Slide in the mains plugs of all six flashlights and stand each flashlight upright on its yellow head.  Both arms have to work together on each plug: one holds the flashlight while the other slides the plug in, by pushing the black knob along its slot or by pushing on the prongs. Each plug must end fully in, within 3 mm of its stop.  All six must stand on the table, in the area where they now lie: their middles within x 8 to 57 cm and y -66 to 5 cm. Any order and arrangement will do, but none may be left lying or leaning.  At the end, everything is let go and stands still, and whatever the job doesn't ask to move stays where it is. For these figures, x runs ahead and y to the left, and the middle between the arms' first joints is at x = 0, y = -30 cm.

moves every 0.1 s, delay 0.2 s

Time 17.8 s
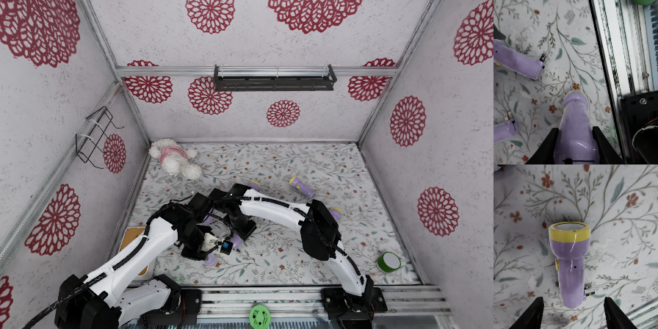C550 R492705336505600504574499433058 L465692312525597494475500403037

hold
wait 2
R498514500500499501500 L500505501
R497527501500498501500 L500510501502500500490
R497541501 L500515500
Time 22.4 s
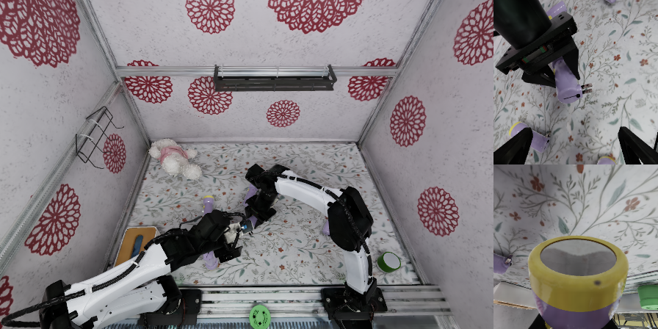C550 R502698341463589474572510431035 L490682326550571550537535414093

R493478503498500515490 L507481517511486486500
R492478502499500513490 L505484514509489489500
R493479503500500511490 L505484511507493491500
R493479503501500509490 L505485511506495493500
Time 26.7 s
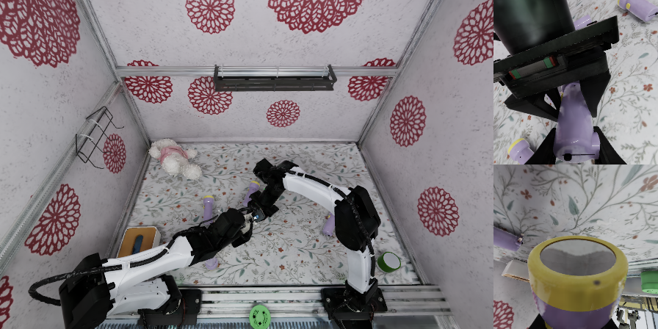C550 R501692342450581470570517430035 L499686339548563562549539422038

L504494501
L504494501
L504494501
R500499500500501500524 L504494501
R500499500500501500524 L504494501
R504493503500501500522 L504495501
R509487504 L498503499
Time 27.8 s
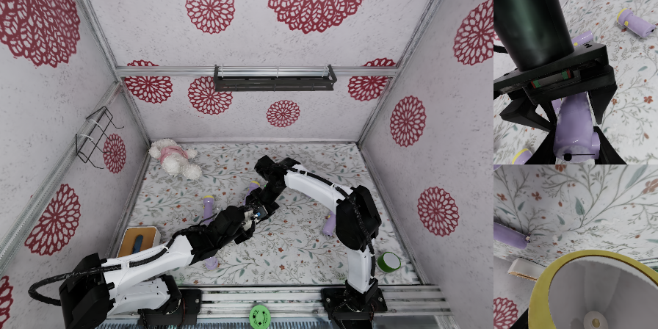C550 R502688345449581472568519430058 L502681340552557563549540423038

R511495512505496495500 L484518475487499511490
R505508522510495492500 L481518468483498513490
R503521530513495489500 L479515467482497513490
R503525528512496488500 L479513472484496512490
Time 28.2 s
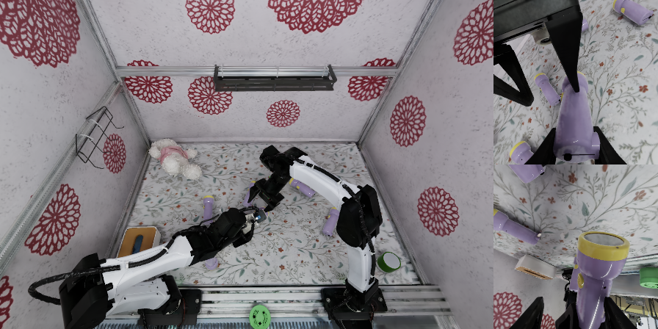C550 R505682350449583475569522431058 L500684336549564559546539420038

R501526531516495487500 L477516471482496514490
R499524535519494487500 L475517470481495515490
R498517529517495490500 L478515475484496513490
R497518530519494489500 L478518474482496515490
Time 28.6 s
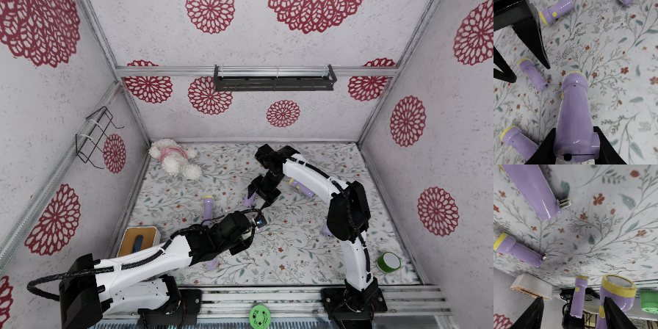C550 R505690359460590484573521436058 L498685329542576550543532416038

R499519531520494487500 L476520473481496517490
R499514526517495489500 L480517477484496515490
R498514526518495489500 L479515477483496516490
R500512525518495489500 L478514478483496516490
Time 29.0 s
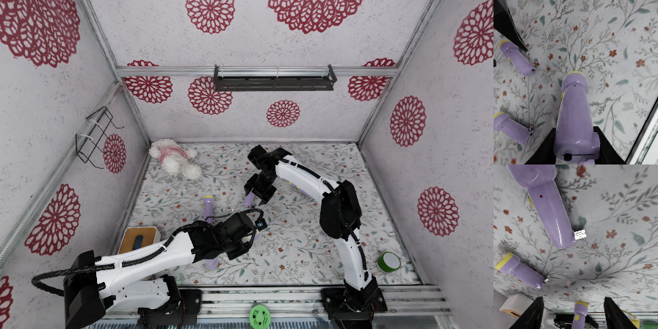C550 R503696366469595497579524443058 L495687323534586539542524412038

R500510523517496490500 L480513480484496515490
R500510521517496489500 L479513480484497515490
R501510519517496489500 L479512481484497515490
R501510517516496489500 L480511482484497515490
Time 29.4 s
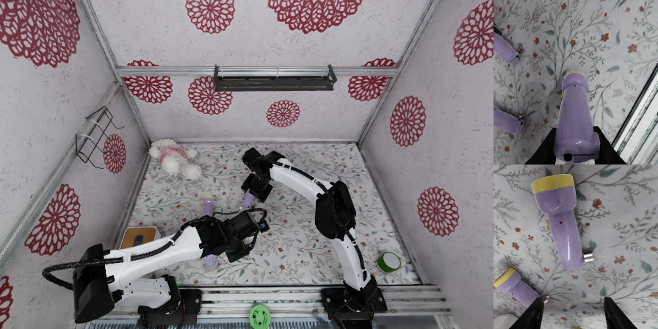C550 R502700373478597512583525451058 L493689319524593528541517410038

R503511514513496490500 L481509483486497514490
R504511513513497489500 L479509484486497514490
R505511513514497488500 L478508485485496515490
R505512512516496487500 L478508485483496517490
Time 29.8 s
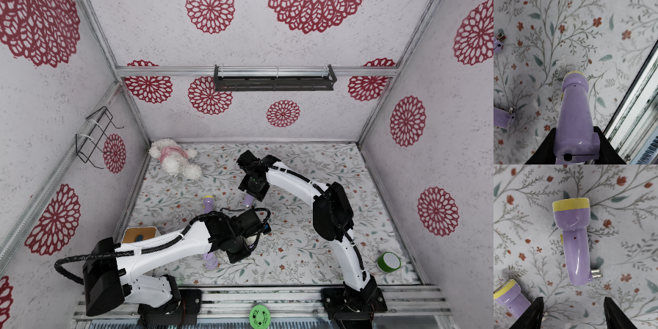C550 R501701377484596525587526458058 L493690316517597518539510409038

R504510510515496488500 L479507486484497517490
R504507510515496489500 L478507485484497516490
R504501510512498492500 L477506486488497513490
R504498509509499494500 L478504487491498511490
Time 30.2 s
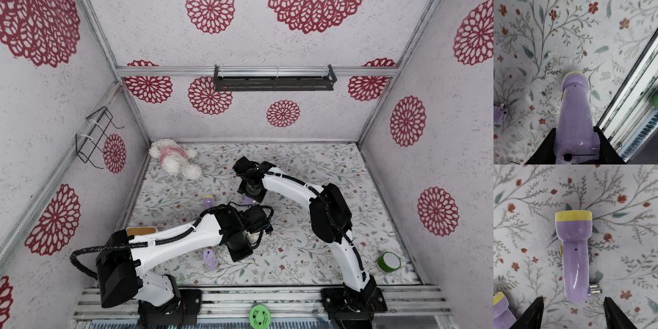C550 R501705378491594534590522463058 L493691315509599509540504408038

R504496507506500496500 L479504488493498510490
R504496505504500497500 L481503490494498509490
R504497503503499497500 L482503490494498509490
R504497503503499497500 L482503491494498508490
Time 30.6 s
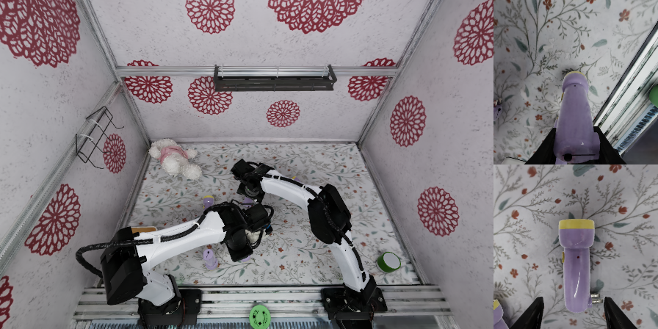C550 R502705380494592540591521466058 L492692314506600505541502409038

R503498502503500498500 L483503492495499508490
R502498501 L486503493496499506490
L490502495497499505490
R500497499 L494502497498500503490
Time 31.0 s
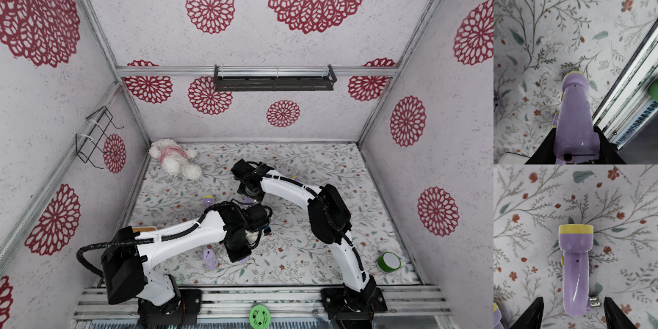C550 R502705381496591542592520466058 L489692313502600502541501409038

R500498499 L497501498
R500498499
R500497500
R499496500
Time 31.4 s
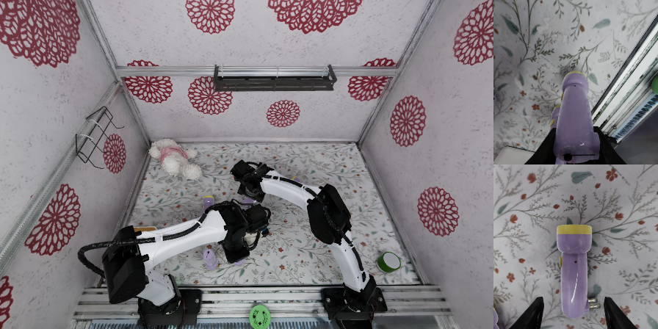C550 R503706380497591542592519466058 L487692312499600500541500409038

R499496500
R499496500
R499496500
R499496500
R499497500
hold
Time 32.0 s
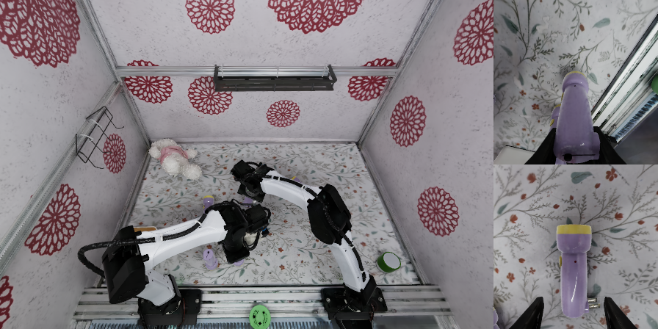C550 R503705380496590543592519466058 L487692312499600500541500409038

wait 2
R499513505499499500500 L500504500500500501490
R498526511 L500509500500500503490
R498539516 L500513500500500504490
R498554518498498499500 L499517500500500505490
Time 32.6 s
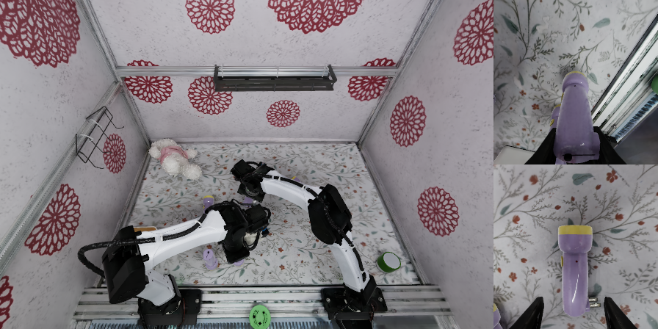C550 R502705381496590543592520467058 L487692312499600499541500409038

R501552513497498498500 L497513500500499504490
R503546509496499498500 L496511499500500503490
R501534507497499499500 L496509499
R500526506 L496508499
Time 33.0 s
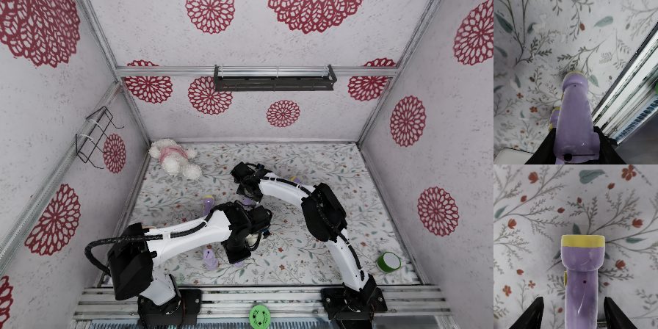C550 R501714385495590544592521468058 L488695312496600498542500409038

R501524504497499499500 L496507499
R503523502496499498500 L497506500501500502523
R504523501496500498500 L496505499501500502523
R504523501496500498500 L496504499500500502520
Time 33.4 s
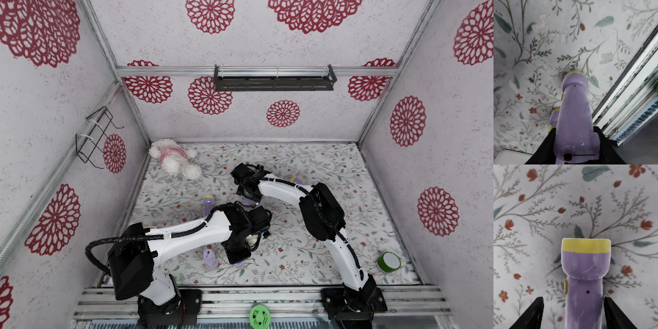C550 R500714386493589545592523469058 L488696312496600498542500409038

R504523501496500498500 L497503500
R504520501496500498500 L498501501
R502511501
R500500500500500500500 L500500500
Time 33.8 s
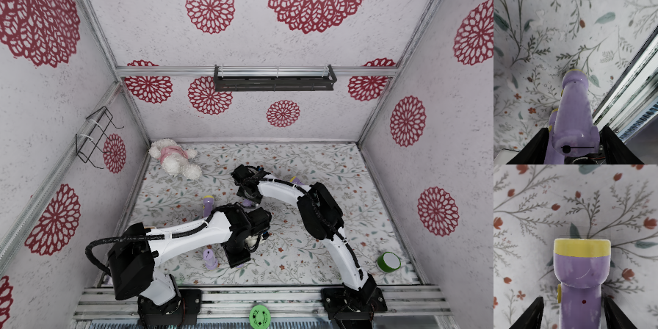C550 R501718386495590543593521468058 L487697312496600498541500409059

hold
hold
hold
hold
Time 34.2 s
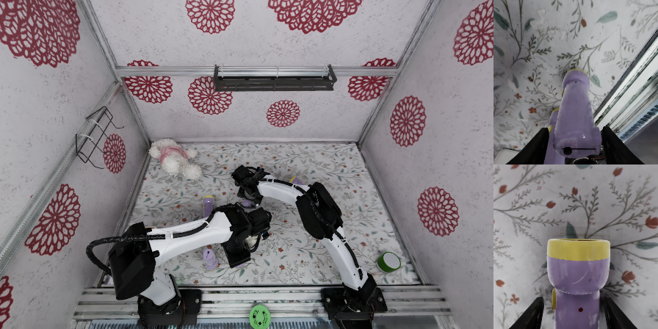C550 R501719386495590543593520468058 L487697312495600498542501409059

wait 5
R502499500 L500491500500500499535
R503497501 L500484500500500499535
R503498501500500500460 L501470501500500499519
R503498500500500500460 L502459501
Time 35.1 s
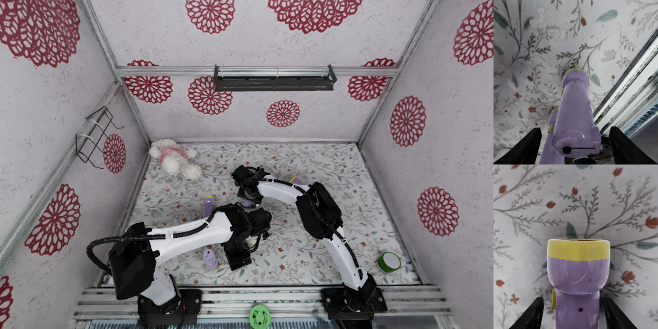C550 R501719386495590543593520468058 L487696312494600498542501409093

R503498500500500500460 L500464500
R503492499499500500465 L504478504503502497500
R504485498499500501465 L509491509507503496500
R511473493498501502465 L517498516511504492500
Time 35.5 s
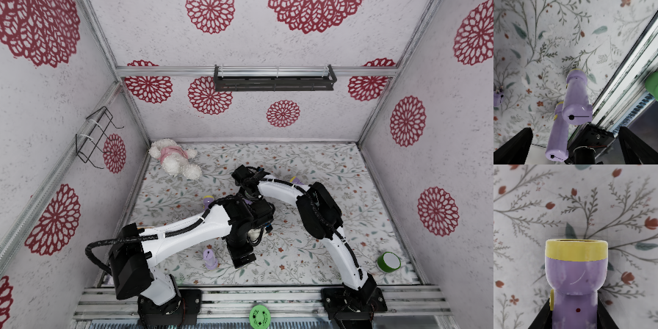C550 R501719386495590542593520468036 L490686313497600500542501409093

R518461488496501504490 L525500522514505489500
R524450483495502506490 L530502525515505487500
R517451488498502507490 L523502519512505490500
R517452486498502509490 L525502520513505489500
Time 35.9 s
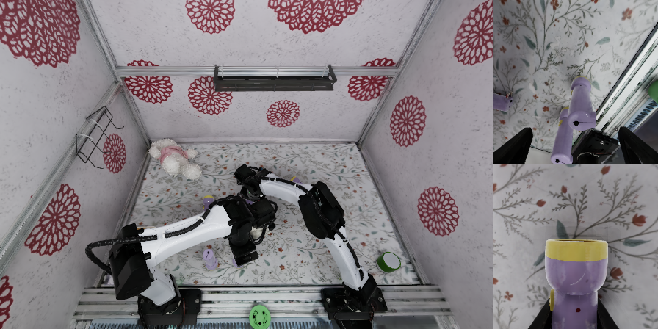C550 R506716383495593538592519466036 L494687317502600509540507409093

R521460480496503510490 L527501522515505488500
R525466476494503509490 L529501523516505487500
R528464476494504510490 L532497526518505485500
R527461476494504512490 L535493528520505483500
